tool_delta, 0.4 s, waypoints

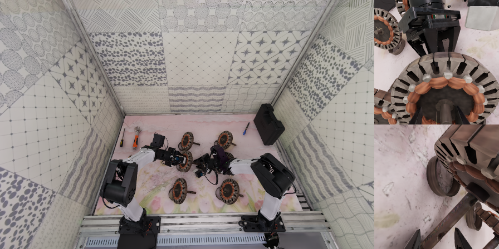R 56 873 403, -76 60 25, -37 -72 59, 35. L -34 818 405, 80 59 10, -23 46 -86, 37. Camera 906, 0 77 63, 100 0 0

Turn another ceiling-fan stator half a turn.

R500500500500500500499 L500507501498503489501
